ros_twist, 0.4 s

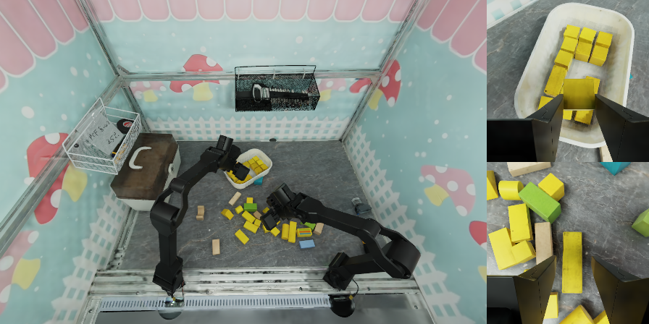R 249 -94 73, 39 29 -87, 59 -80 0, 36. L 454 69 128, 46 -38 -80, -64 -77 0, 25. Camera -124 53 887, 62 -2 -78, -2 -100 1

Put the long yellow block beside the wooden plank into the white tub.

right_twist: {linear: {x: 0.003, y: 0.001, z: -0.047}, angular: {x: 0.00, y: 0.00, z: 0.00}}
right_gripper: {position: 0.036}
left_twist: {linear: {x: 0.000, y: 0.000, z: -0.003}, angular: {x: 0.00, y: 0.01, z: 0.02}}
left_gripper: {position: 0.015}
